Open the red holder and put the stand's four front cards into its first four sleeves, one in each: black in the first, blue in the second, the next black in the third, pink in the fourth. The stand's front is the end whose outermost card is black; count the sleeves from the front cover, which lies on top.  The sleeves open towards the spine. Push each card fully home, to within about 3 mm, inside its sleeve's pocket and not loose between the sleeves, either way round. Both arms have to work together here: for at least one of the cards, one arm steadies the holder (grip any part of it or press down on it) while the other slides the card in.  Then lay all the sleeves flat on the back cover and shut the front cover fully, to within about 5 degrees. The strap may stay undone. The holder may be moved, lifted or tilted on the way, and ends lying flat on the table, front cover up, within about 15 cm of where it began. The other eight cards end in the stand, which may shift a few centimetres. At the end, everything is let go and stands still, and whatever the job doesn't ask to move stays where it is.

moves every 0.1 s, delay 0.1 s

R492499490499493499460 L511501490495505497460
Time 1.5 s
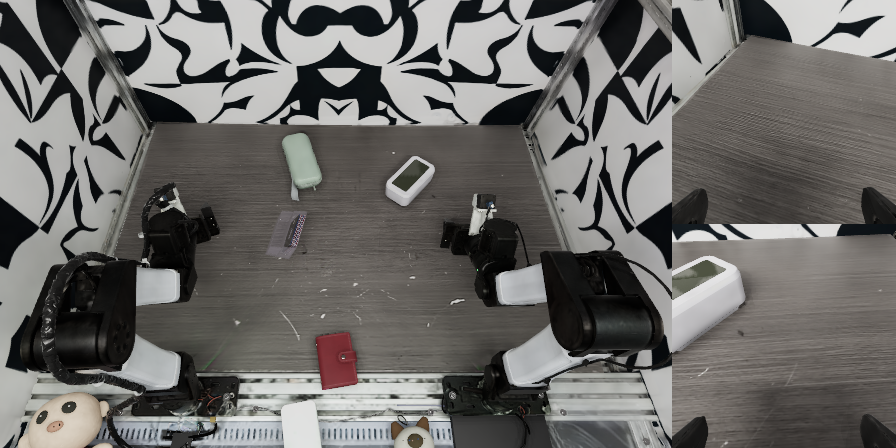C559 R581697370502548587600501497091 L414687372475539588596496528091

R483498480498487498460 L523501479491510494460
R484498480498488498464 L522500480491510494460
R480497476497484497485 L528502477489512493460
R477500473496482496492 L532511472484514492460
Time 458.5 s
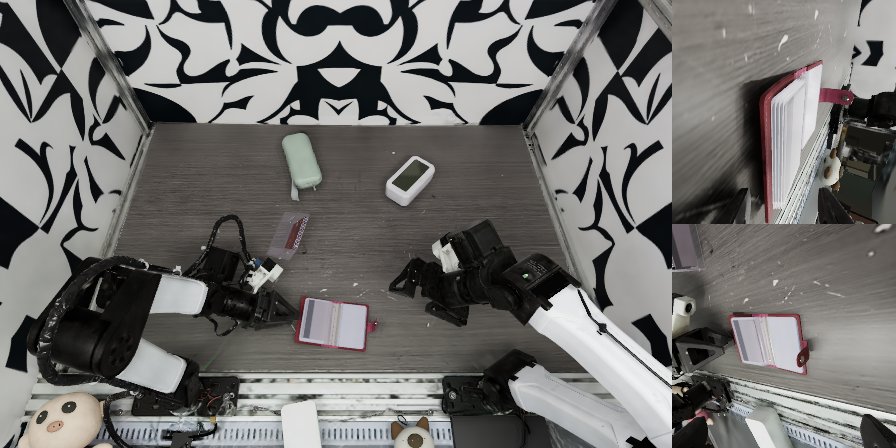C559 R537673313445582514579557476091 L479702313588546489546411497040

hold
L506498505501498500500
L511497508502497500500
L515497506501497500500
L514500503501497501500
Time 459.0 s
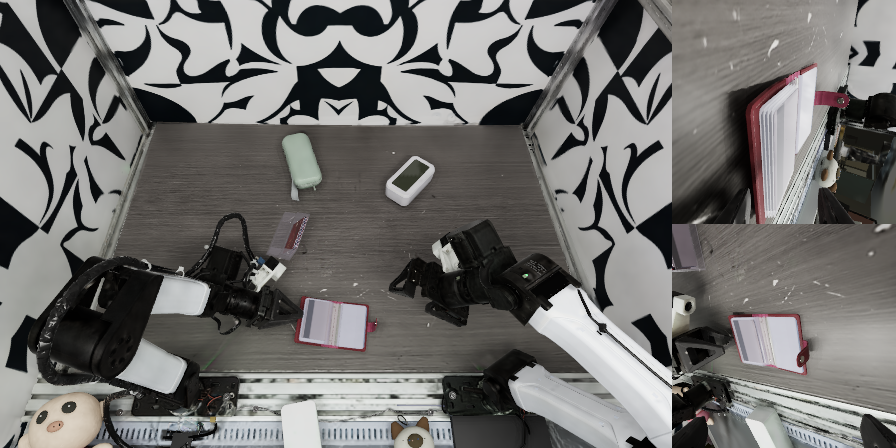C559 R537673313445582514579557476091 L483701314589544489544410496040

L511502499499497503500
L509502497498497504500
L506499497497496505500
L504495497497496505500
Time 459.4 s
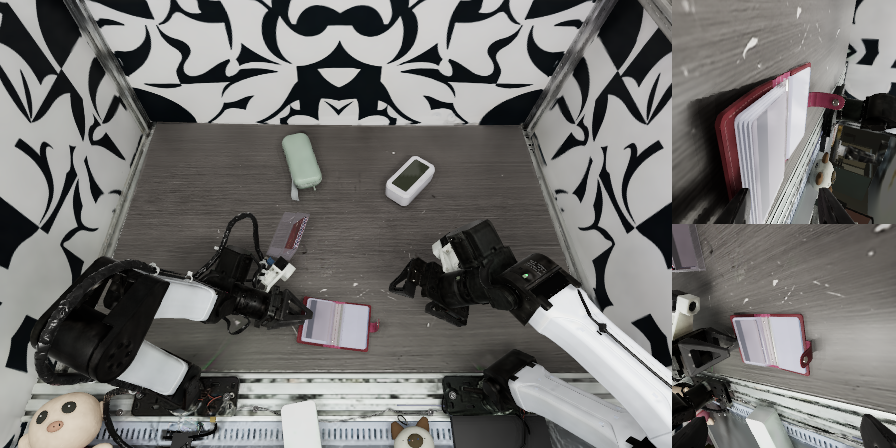C559 R537673313445582514579557476091 L487700312589544487544410498040

L505489499498495506500
L506486499498495508500
L512484502500495509500
L516482507501494510500
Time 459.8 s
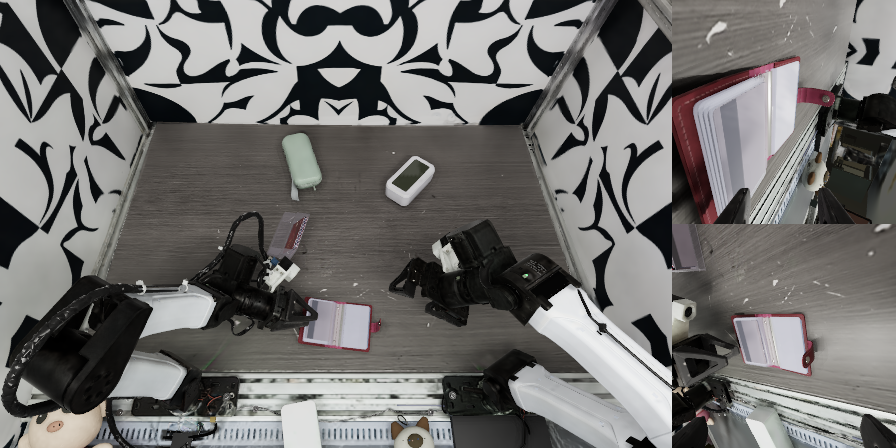C559 R537673313445582514579557476091 L490696311587547487547412499040

L521485508502494511500
L524488509503493512500
L528492508503493511500
L530495509504493509500
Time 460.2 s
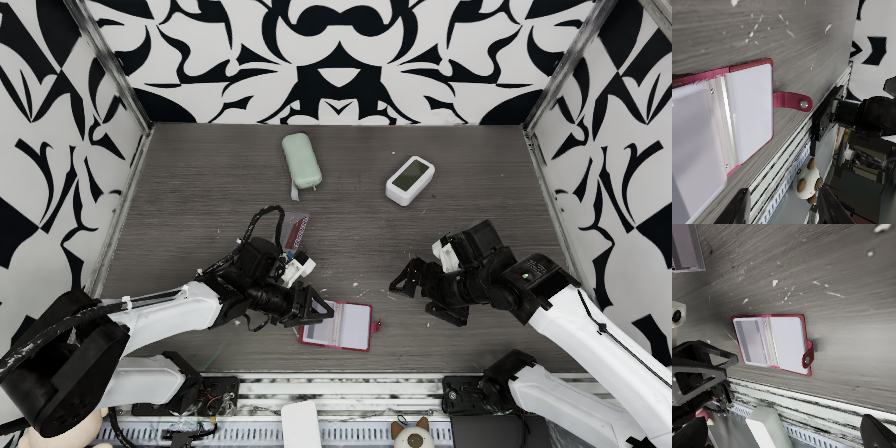C559 R537673313445582514579557476091 L498689310584553487553415496040

L530502509504493508500
L530507510504494508500
L528510510505494507500
L527510512506495506500
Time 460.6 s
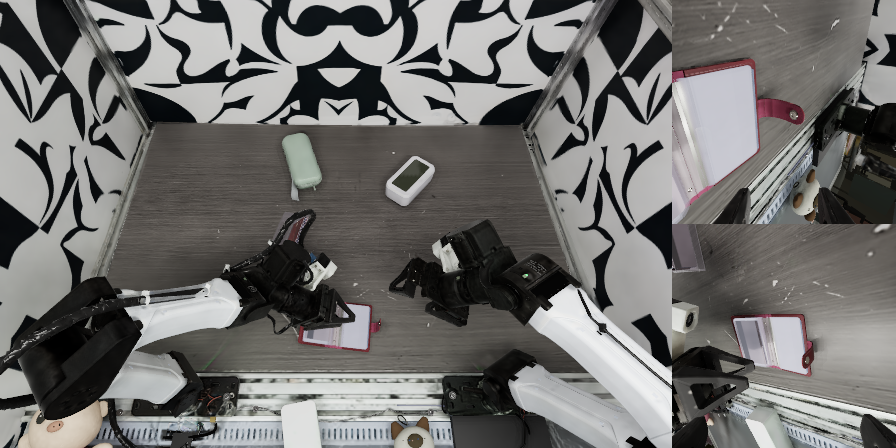C559 R537673313445582514579557476091 L508691308579560487560420496040

L523512511506495505500
L520513512506495504500
L514508512506496502500
L510508512506496500500
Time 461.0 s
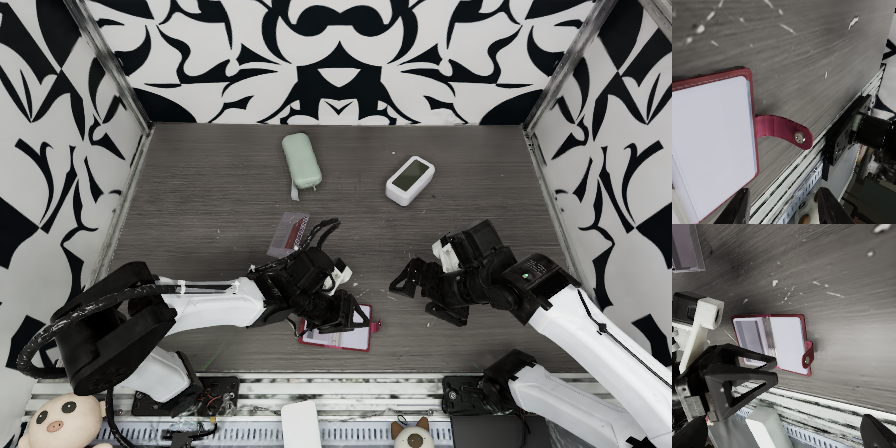C559 R537673313445582514579557476091 L515697307574566487566425495040

L508506511505497498500
L507506510505497498500
L503506508504497499500
L500506506504497500500
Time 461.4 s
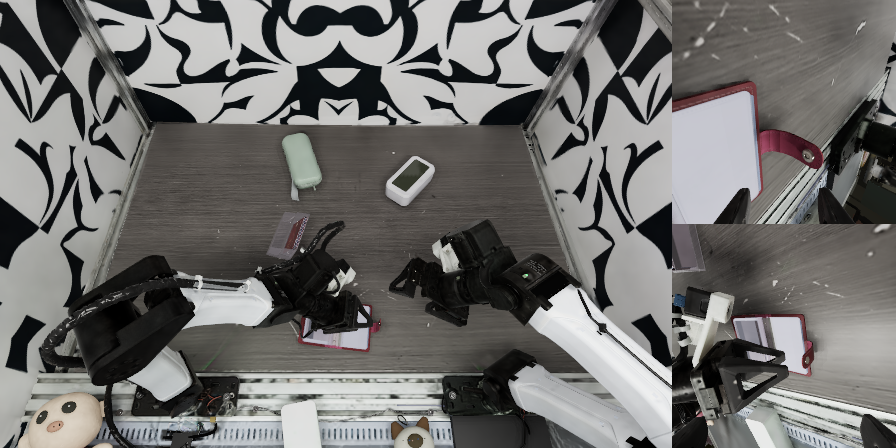C559 R537673313445582514579557476091 L517698308575565488565424494040

L497508505503497500500
L495512505503497502500
L493514504502497502500
L494511504502497502500
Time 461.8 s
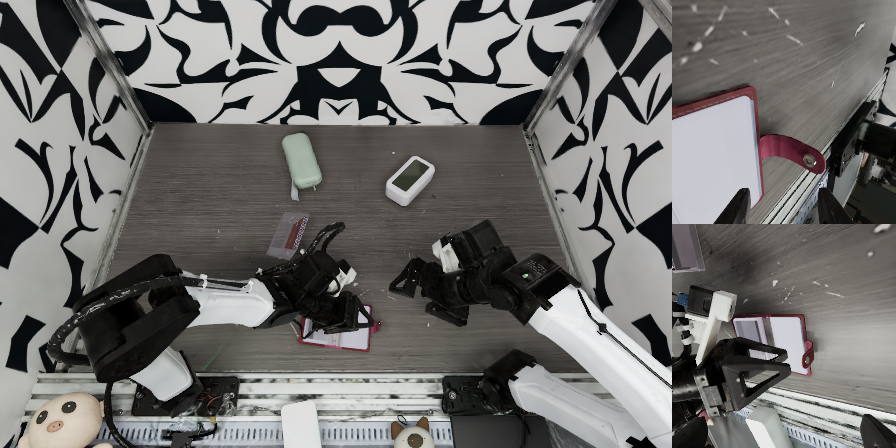C559 R537673313445582514579557476091 L517700308575565488565424494040

L494508505502497502500
L496506505502497502500
L496505506503497501500
L496505506503497501500
L496505506503497501500
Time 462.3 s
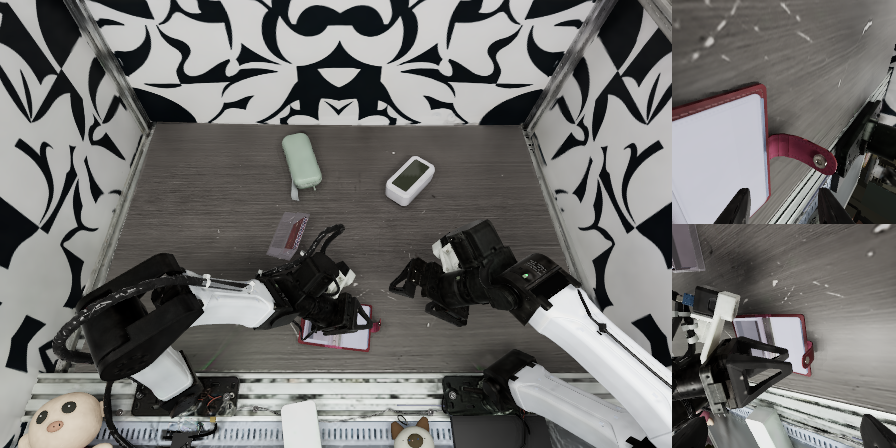C559 R537673313445582514579557476091 L517701308575565488565424494040

L496505505502498502500
L497503504
L498502502
L499501501
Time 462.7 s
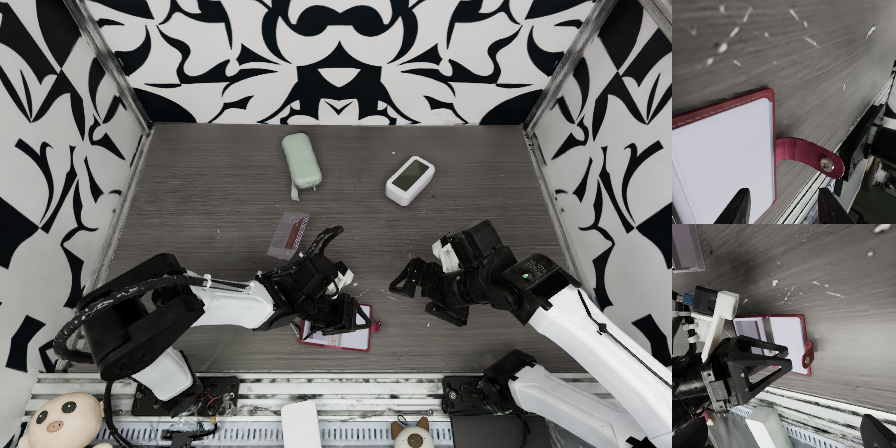C559 R537673313445582514579557476091 L516702309574566490566425494040

hold
hold
hold
R500500500500500500460 L495490496498502500516
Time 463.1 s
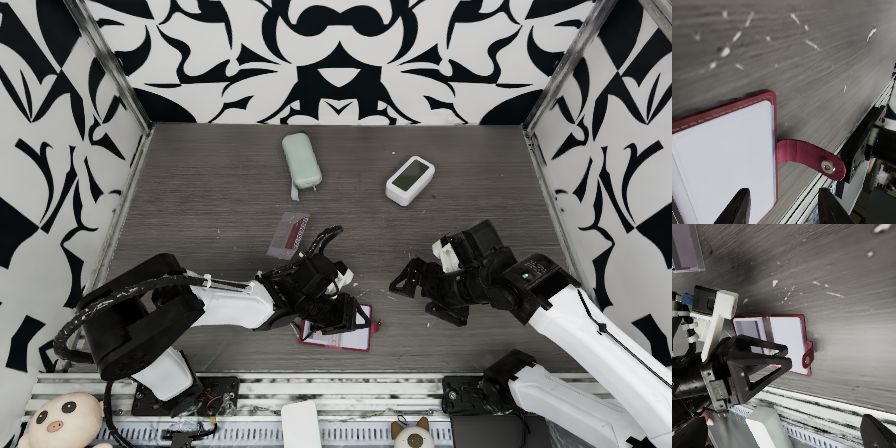C559 R537673313445582514579557476091 L516702309574567491566425493040

R500500500500500500460 L492480491496504501516
R492512503500494503460 L483470492497506497509
R483524505500489506466 L477462494498507492500
R482523505501488506476 L481469496499506492500
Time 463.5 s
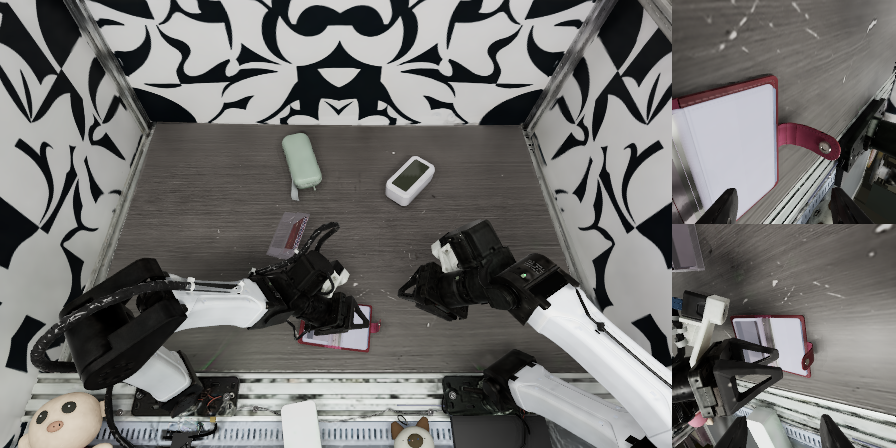C559 R536677313445582512579557477026 L512696309575565489565424493055

R477521507503485509492 L473480493498506492500
R472518511506483512500 L466487490497507492500
R475515511505484512500 L468489491497506493500
R474518510505483512500 L468488493499506491500
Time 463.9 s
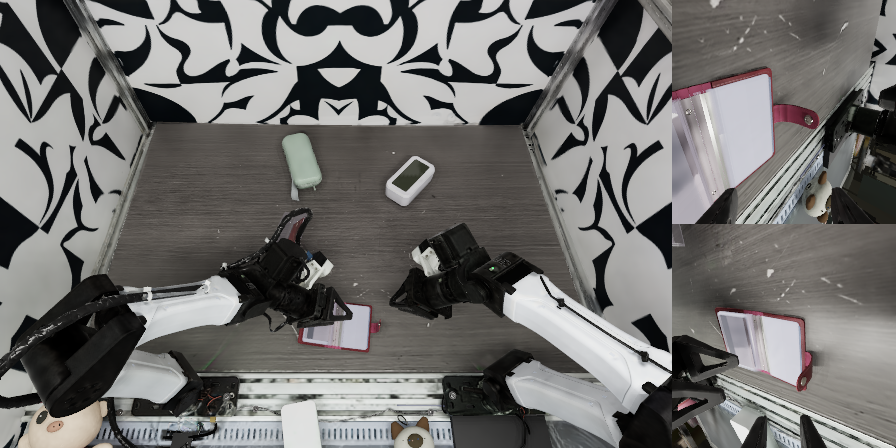C559 R531687314441581501580559485019 L501692311579560488560420493055

R471518511506482514500 L467489493500507490500
R475515510506484513500 L470493492499506491500
R476517509505484513500 L469496494500505490500
R475516509506484514500 L469499494501506489500
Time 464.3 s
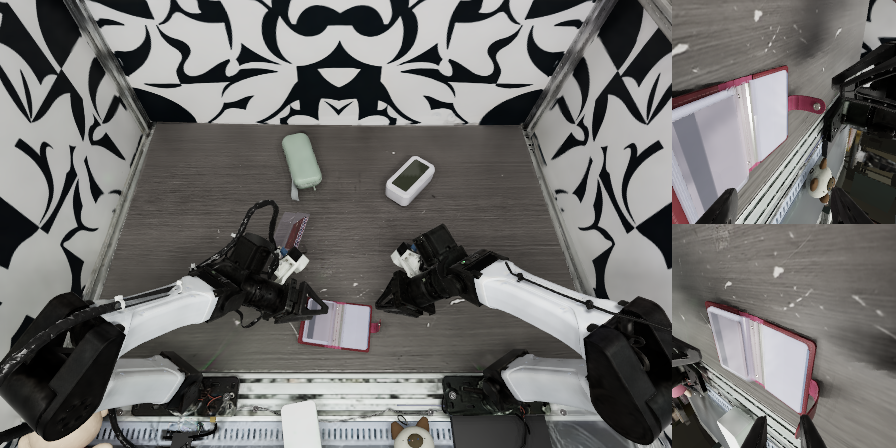C559 R525695316435576493576565497019 L491691312582555488555417492055

R478517507505488512500 L468506500501503489500
R483514504504492511500 L473510502501502490500
R487504503505495509500 L485508497500503492500
R488503502504496509500 L496507494499503494500
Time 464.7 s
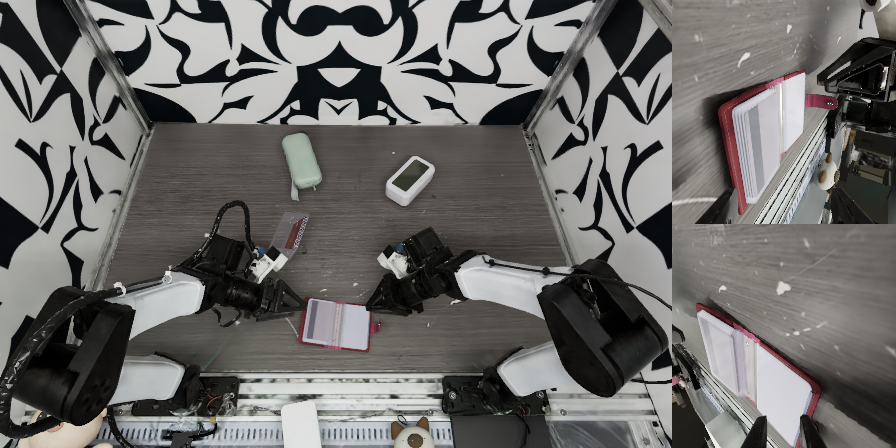C559 R521702317431572489572569503019 L480696315586551491550414494055

R489507501503497508500 L504506495498502494500
R491509499501497506500 L508509494497501495500
R493507498500498505500 L509508494497501495500
R493500500501498505500 L509502495498501495500
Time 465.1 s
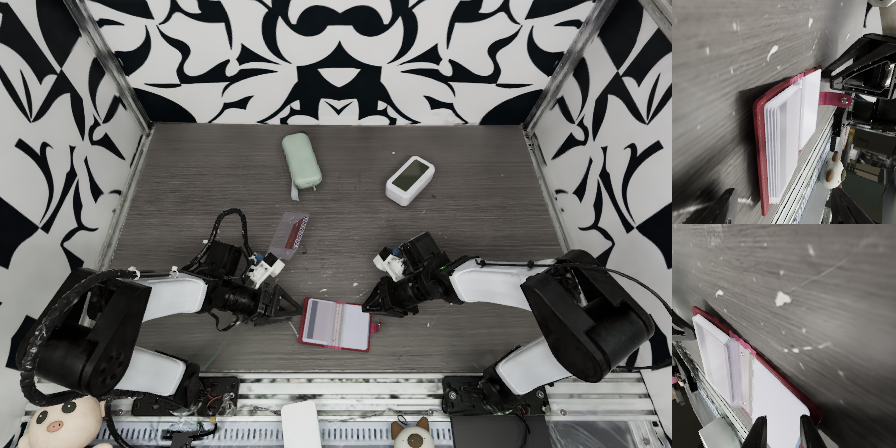C559 R520705318429570489570571505019 L480700314586550490550413495055

R497502498500499502500 L508496498499501495500
R500505496498499500500 L507493499499501495500
R503507494497500498500 L506493497498502496500
R505509494496500497500 L505494495497502496500
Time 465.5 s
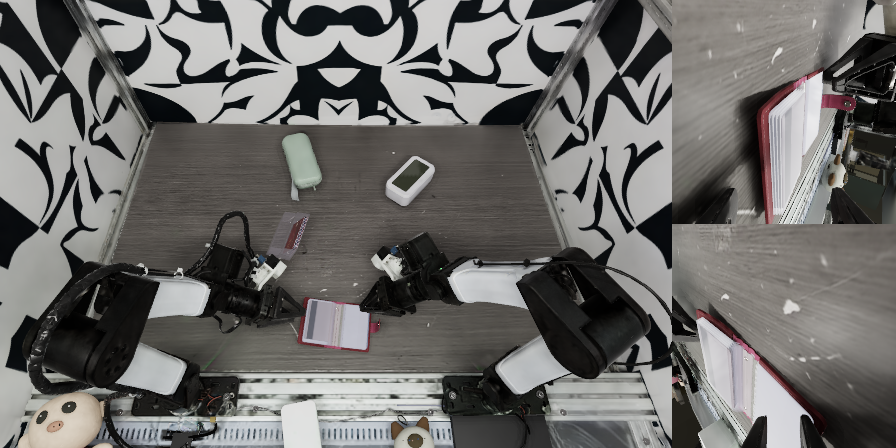C559 R519706318428569490569572507019 L481702314587549491549413494055

R507511493496501496500 L504495494497502497500
R508514492495501495500 L503495496497502497500
R509514491495501495500 L502497497
R509514491495501495500 L501498498
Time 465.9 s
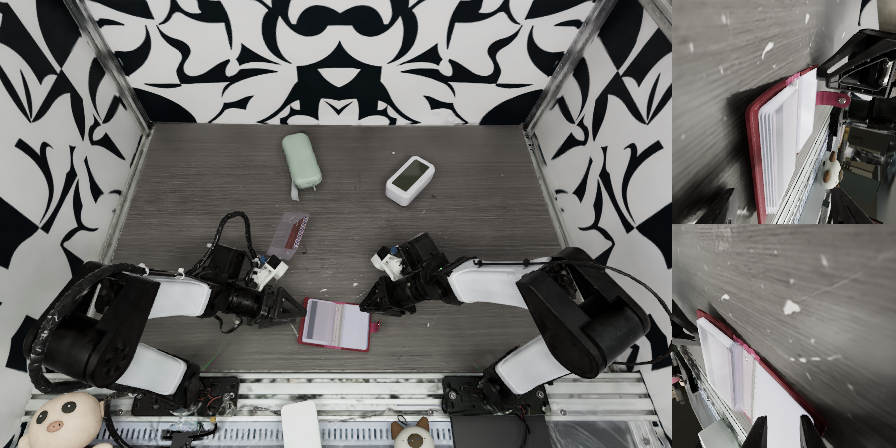C559 R518706318428569490568573507019 L482701313588547489546411495055

R509513491495501495500
R509513492495501494500
R509513492495501494500
R508512492495501495500
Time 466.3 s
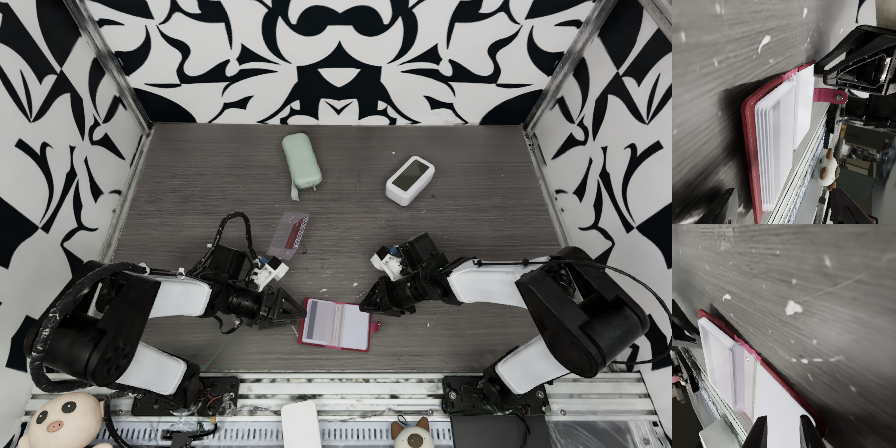C559 R518706318428568490568573507018 L482700313588546488546411497055

R508512492495501495500 L501499502
R508512492496501495500 L501499502
R508512492496501495500 L501499503
R508512492495501495500 L500499503
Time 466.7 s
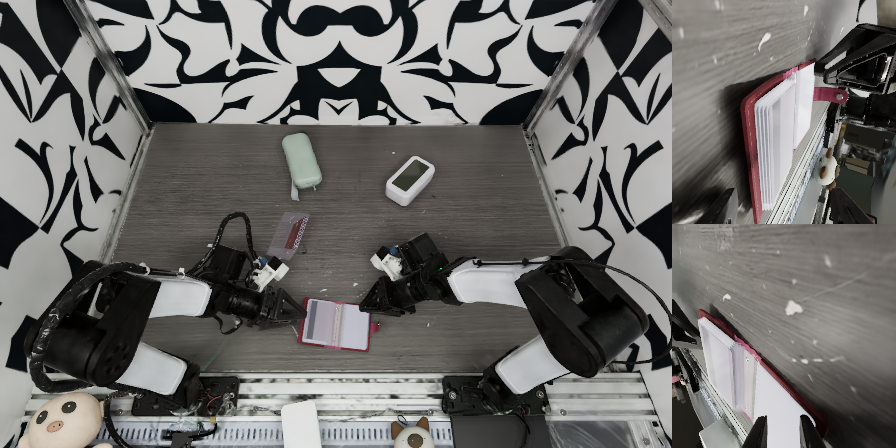C559 R518706318428568490568573507018 L483700313588546487546411497055

R509512492495501495500 L500500502
R509512492495501495500
R508512492495501495500
R508512492495501495500
R509512492496501495500 L504501503501498500500
R509512492496501494500 L508501506502497500500
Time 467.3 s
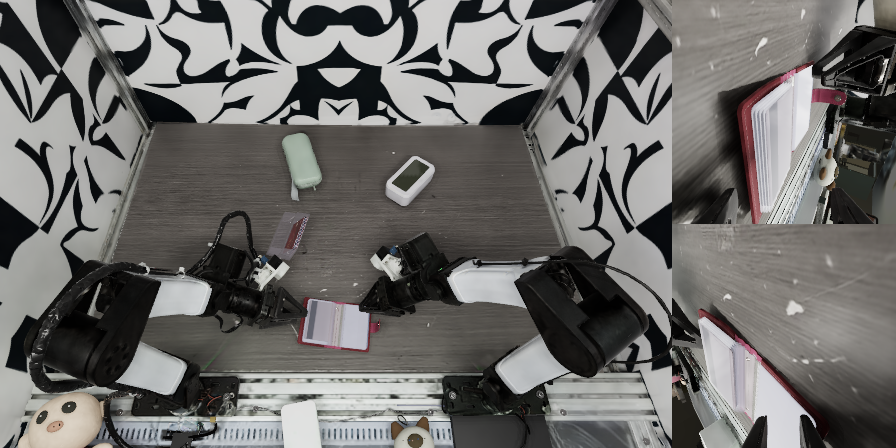C559 R518706318427568490568573507018 L483700313588545488545411496055

R509512492495501494500 L512501505501497500500
R509512492495501494500 L513503502500497501500
R509512492495501494500 L513504499499497502500
R509512492496501494500 L515504496
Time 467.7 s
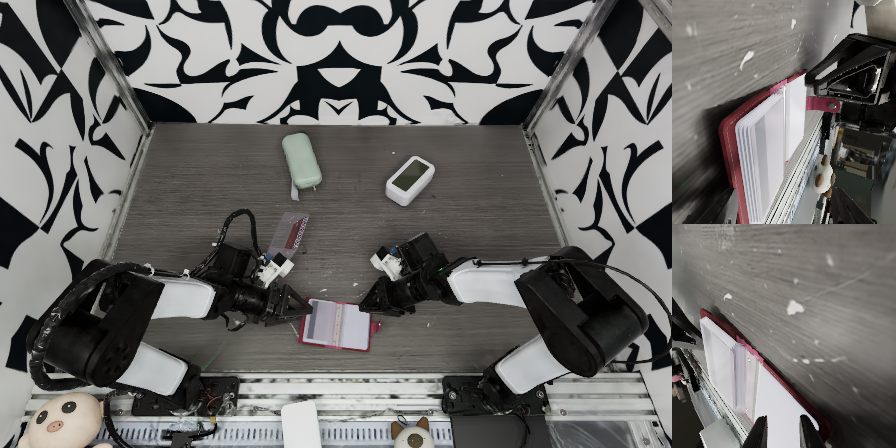C559 R518706318427568489568573507018 L487699315589544489544410497055

R509512493496501494500 L514504494499500503500
R509512493496501494500 L511503491498500503500
R509512493497501494500 L508499491497500503500
R509511494497501494500 L505495492497499503500
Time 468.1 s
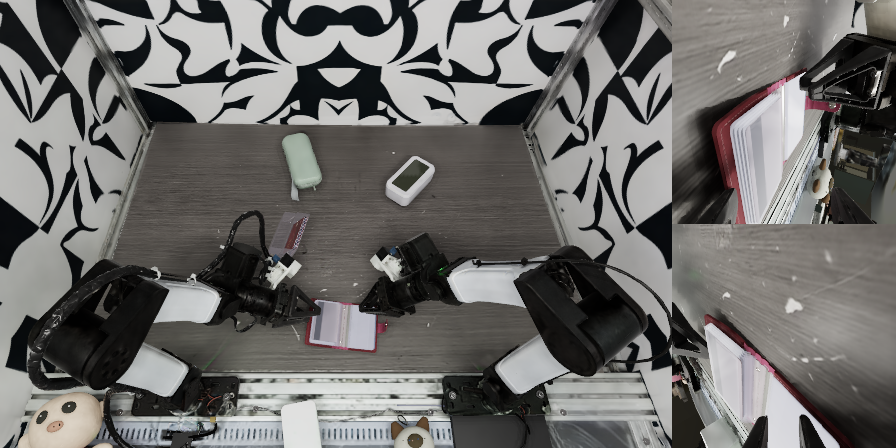C559 R518706318427568489568573507018 L491699312588546486546411497055

R509511494497501494500 L505489500499497504500
R509512493497501494500 L508484503501497504500
R509512494497501494500 L514483503502498504500
R509512494497501494500 L517483504503497504500
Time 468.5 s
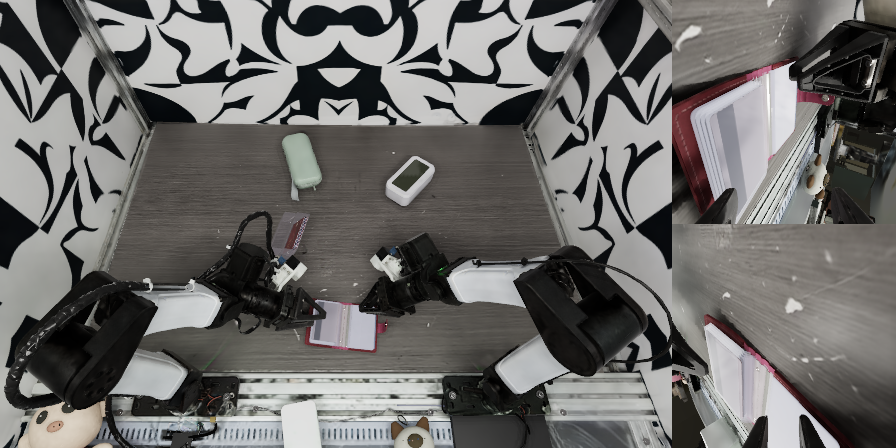C559 R518706318427568489568573507018 L494695311587547486547412497055

R509511493497501494500 L514489503502497504500
R509511494497501494500 L510493504502497504500
R509512494497501494500 L508496506502496503500
R509511494497501494500 L508495505502497503500
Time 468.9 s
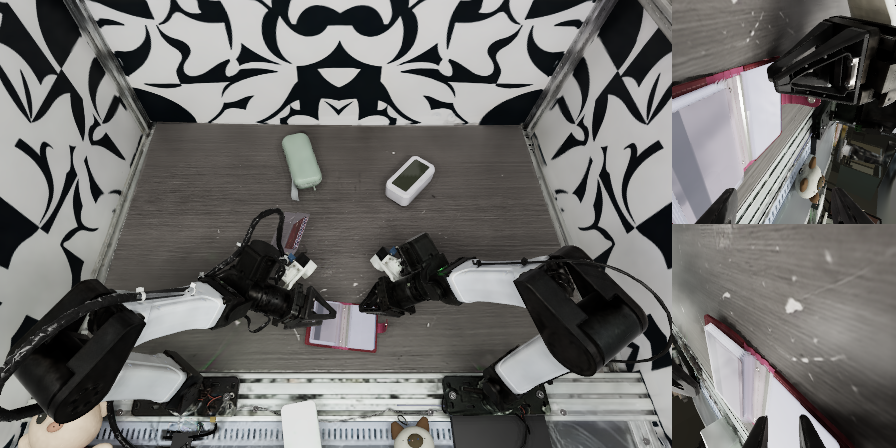C559 R518706318427568489568573507018 L498692310585550486550413496055

R509512493497501494500 L509494505502497503500
R509512494497501494500 L507494506503497502500
R509511493497501494500 L504495506503497501500
R509511493497501494500 L501497506502497501500
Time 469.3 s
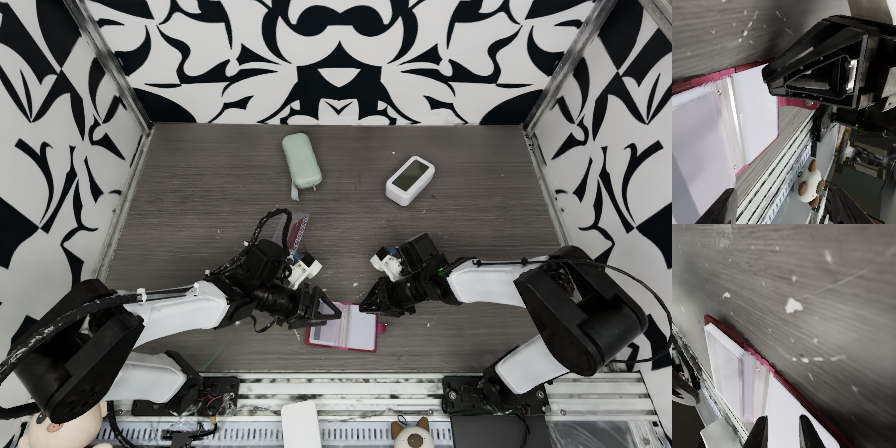C559 R518706318427568489568573507018 L500692310584552486552415495055

R509512494497501494500 L500497506502498500500
R509512494497501494500 L501496506502498500500
R509512493497501494500 L501496506503498499500
R509511494497501494500 L501496506503498499500
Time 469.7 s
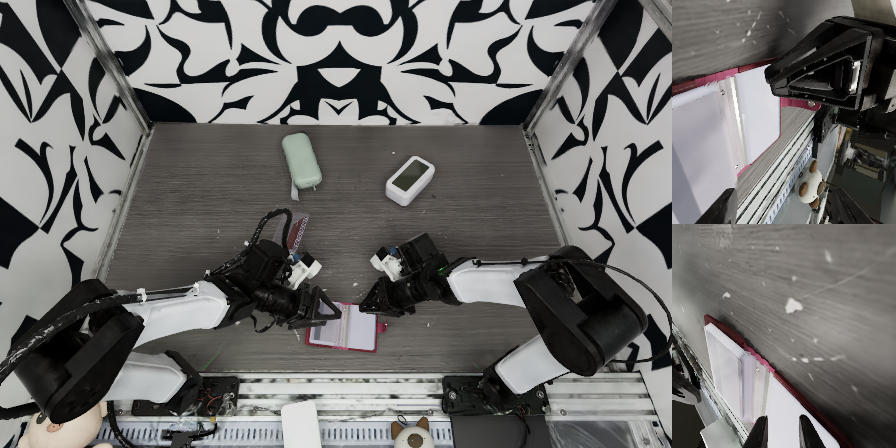C559 R518706318427568489568573507018 L500692310584552486552415496055

R509512494497501494500 L501496504
R509512493497501494500 L501497504
R509511494497501494500 L501498503
R509512494497501494500
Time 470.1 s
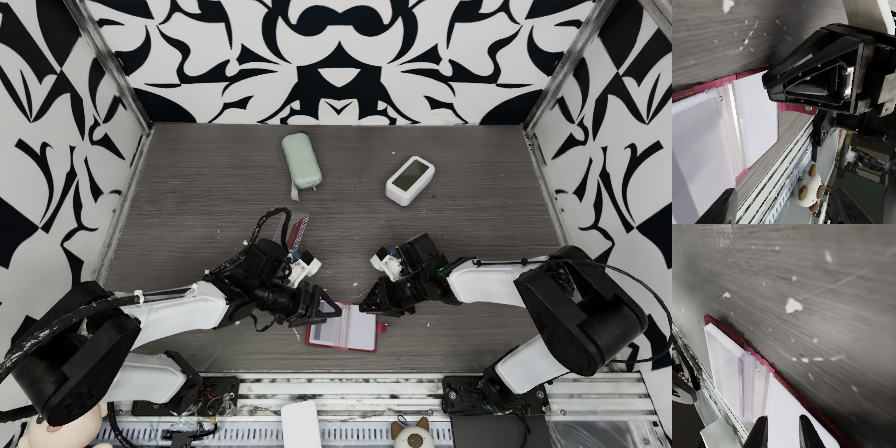C559 R518706318427568489568573507018 L500691311584552488552415495055

R509512494497501494500
R509511494497501494500
R509511494497501494500
R509512494497501494500
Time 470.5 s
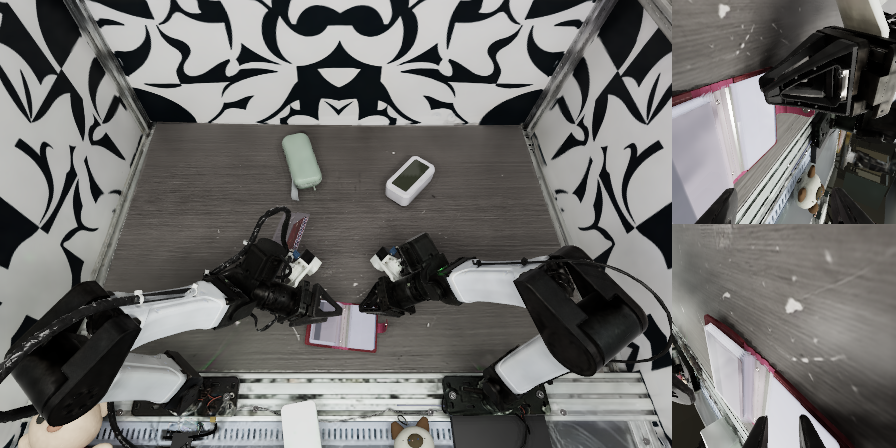C559 R518706318427568489568573507018 L500691311585552489552415494055

R509512494497501494500 L493496494498501500532
R509512493497501494500 L486491489497501498532
R509512493497501494500 L475486490499503494516
R509512494497501494500 L466488490500505490500
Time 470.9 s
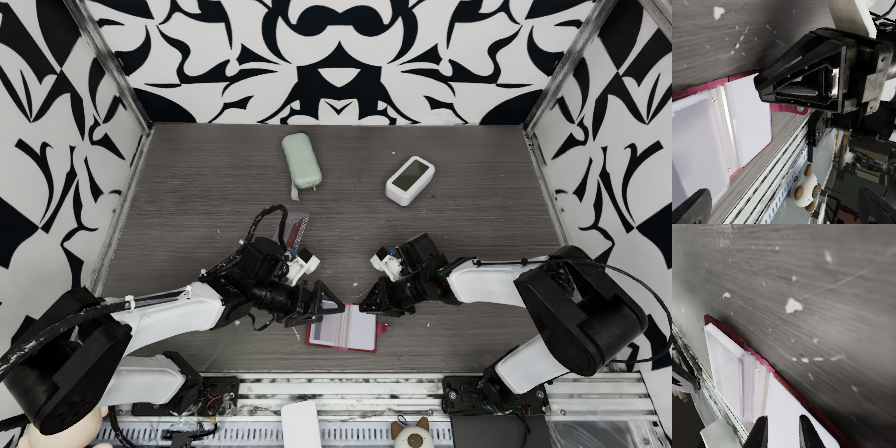C559 R518706318427568489568573507018 L499687312586550490550413494087

R509511494497501494500 L462505494500505489500
R509512493497501494500 L466516494500505490500
R509511494497501494500 L478516491499506492500
R509512494497501494500 L489517490499505493500
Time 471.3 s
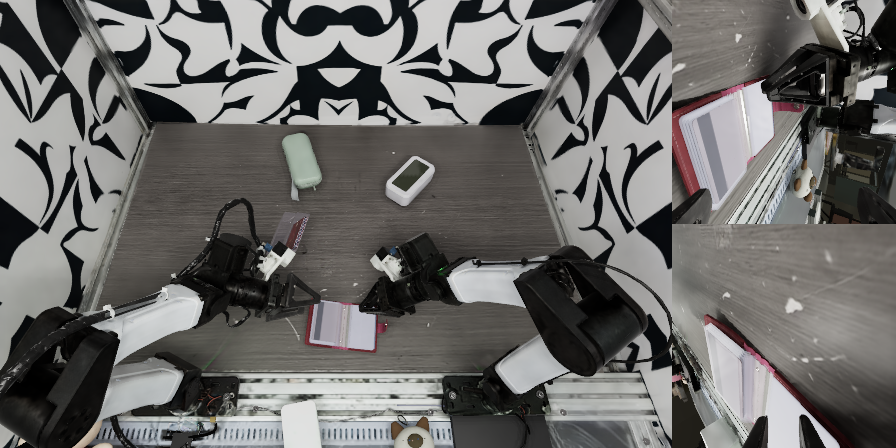C559 R518706318427568489568573507018 L487688315591542494541409493087

R509511494497501494500 L495516491499504493500
R509511493497501494500 L496516493498502495500
R509511494497501494500 L499513494498501496500
R509512494497501494500 L501509494499501496500
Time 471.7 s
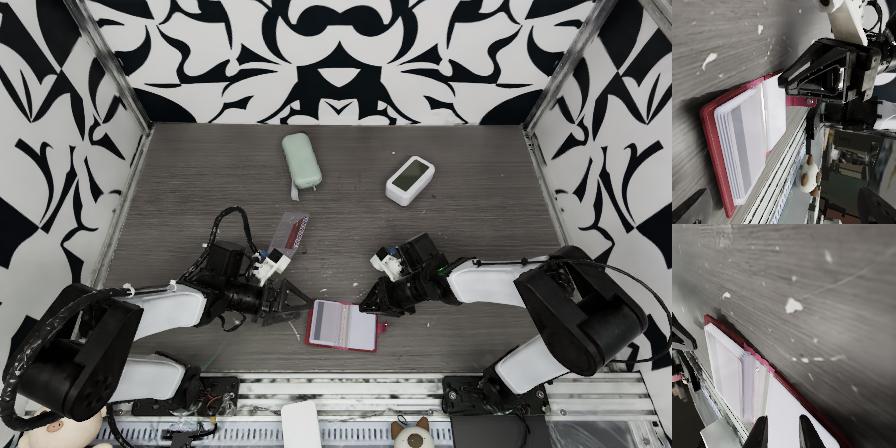C559 R518706318427568489568573507018 L486693315592539493538408494087

R509512494497501494500 L501510492497501497500
R509512494497501494500 L501509491495502497500
R509511494497501494500 L502508490495502498500
R509511493497501494500 L502509489495502498500
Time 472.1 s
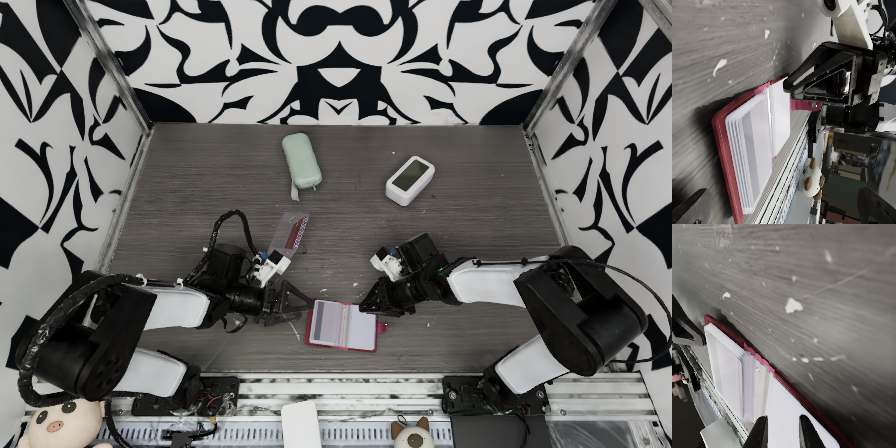C559 R518706318427568489568573507018 L486695315592538494537407494087

R509511494497501494500 L503510487495502499500
R509512494497501494500 L502508487495503499500
R509512493497501494500 L501505489496502499500
R509511494497501494500 L500504491497502500500
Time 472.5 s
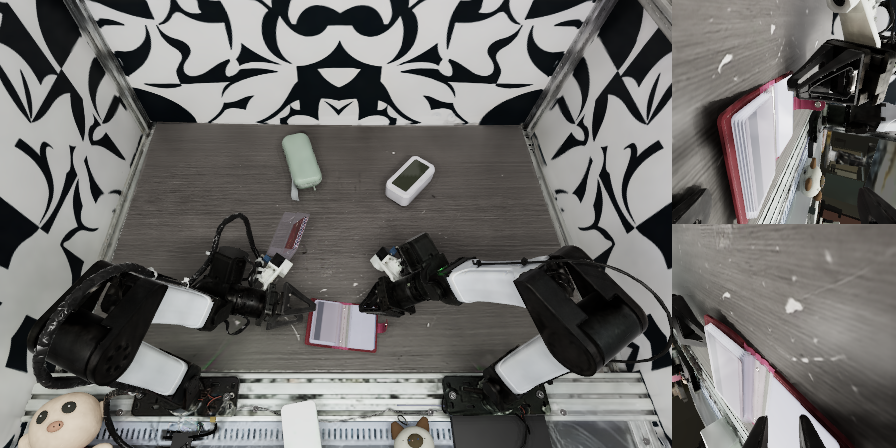C559 R518706318427568489568573507018 L487697314593537493537407496087

R509512494497501494500 L499504490496502500500
R509512494497501494500 L499505489496502500500
R509511494497501494500 L499505489496502500500
R509511493497501494500 L499505490496502500500
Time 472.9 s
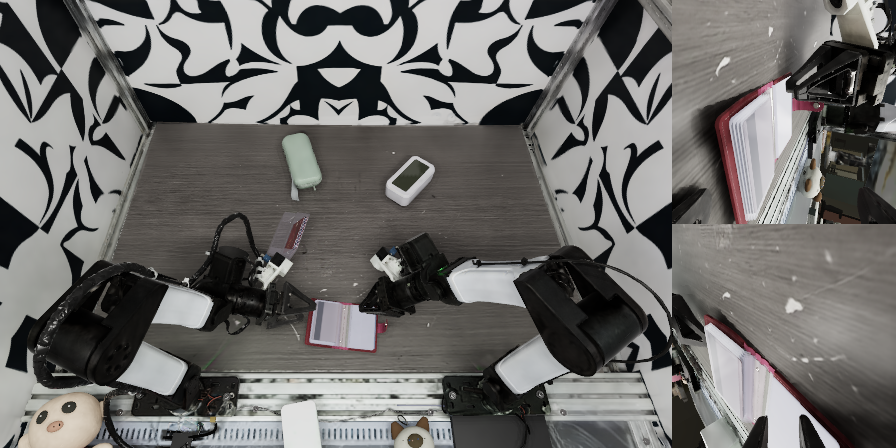C559 R518706318427568489568573507018 L487697314593537493537407496087

R509512493497501494500 L500502493497502500500
R509512494497501494500 L500500496
R509511494497501494500 L500500497
R509511494497501494500
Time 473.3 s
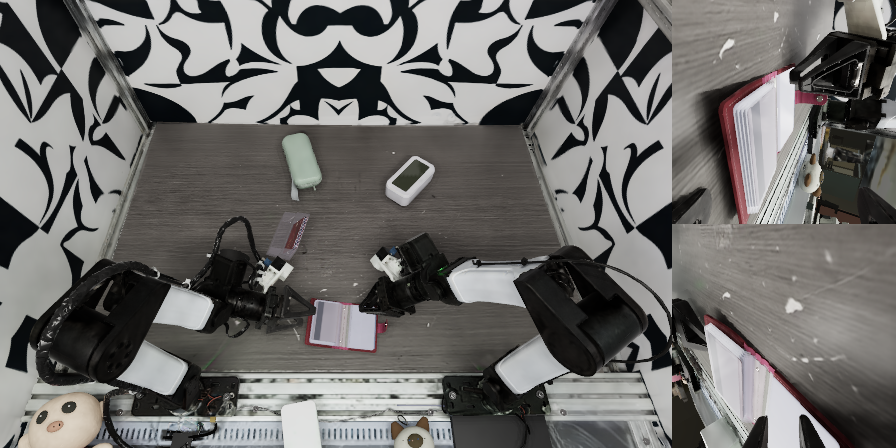C559 R518706318427568489568573507018 L487698312593536490536407498087

R509512493497501494500
R509512494497501494500
R509512493497501494500
R509511494497501494500
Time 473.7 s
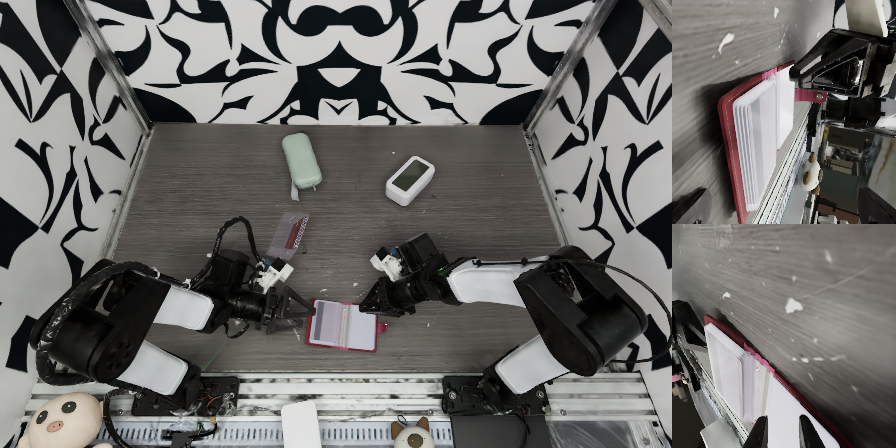C559 R518706318427568489568573507018 L487698312593536490536407498087

R509512494497501494500
R509512493497501494500 L505499504501498500500
R509512493497501494500 L510497507502497500500
R509512494497501494500 L514498507502497500500
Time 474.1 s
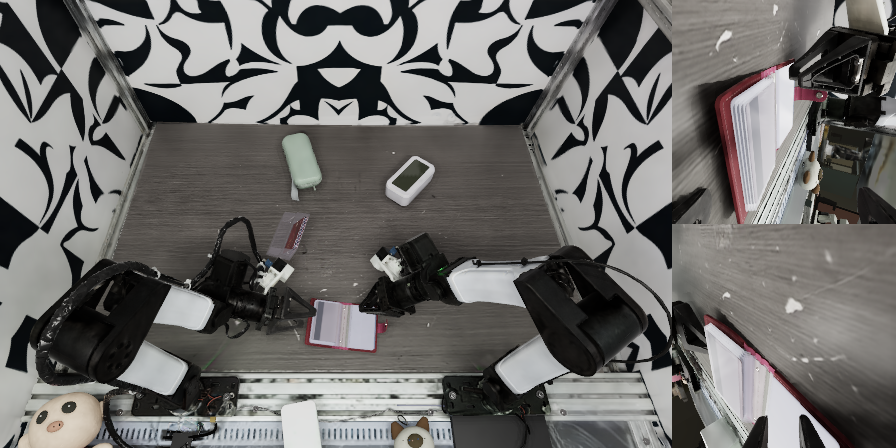C559 R518706318427568489568573507018 L488697311593536489536407498087

R509512494497501494500 L515499507501496500500
R509511494497501494500 L514501505500496500500
R509511494497501494500 L513501504500496500500
R509511494497501494500 L508500505501496500500
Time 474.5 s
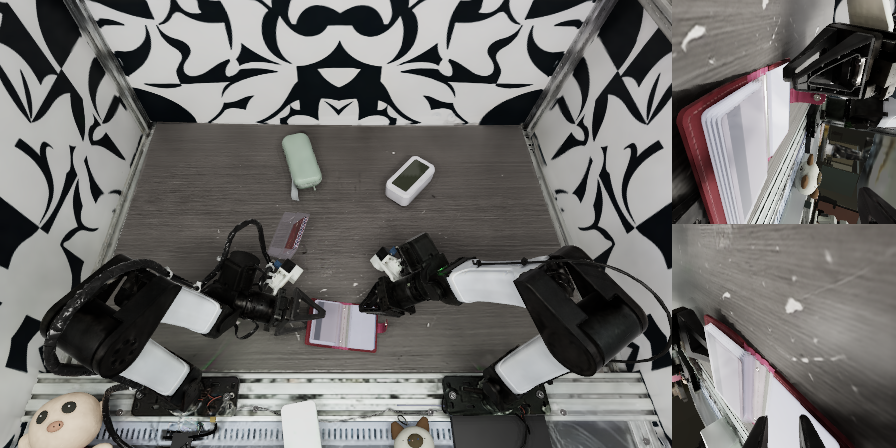C559 R518706318427568489568573507018 L493698310592536488536407498087

R509512494497501494500 L507498505501497500500
R509511493497501494500 L506497504500497501500
R509512494497501494500 L505497504
R509512494497501494500 L506493505502497501500
